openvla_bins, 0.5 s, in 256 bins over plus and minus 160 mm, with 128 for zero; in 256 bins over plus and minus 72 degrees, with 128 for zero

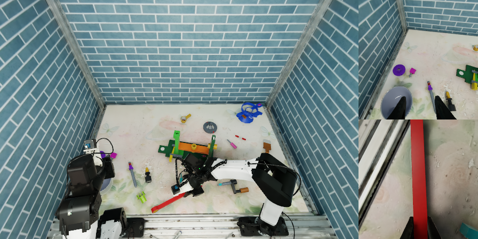R 25 351 839, -46 73 51, -44 -68 58, 17. L -287 147 665, -18 -31 93, 98 -16 14, 39. Camera 903, 1 -64 -77

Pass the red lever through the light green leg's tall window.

98 100 109 109 141 171 0 128 128 128 128 128 128 106
